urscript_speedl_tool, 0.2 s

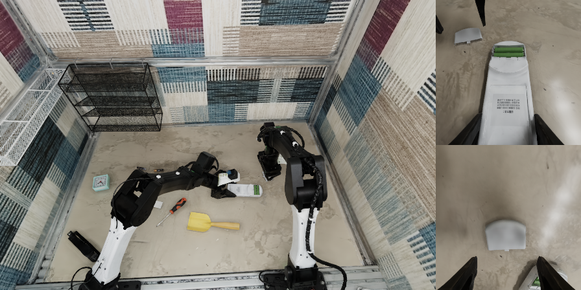R 202 849 539, 1 100 -1, 21 -1 -98, 65. L 55 875 470, 83 56 -3, -5 2 -100, 54. Camera 891, -1 78 63, 100 1 0

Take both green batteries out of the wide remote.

speedl(in_tool([-0.098, 0.093, -0.014, 0.01, 0.00, 0.36]), a=5) # right
rq_move(93) # right
speedl(in_tool([0.000, 0.000, 0.000, 0.00, 0.00, 0.00]), a=5) # left
rq_move(217) # left
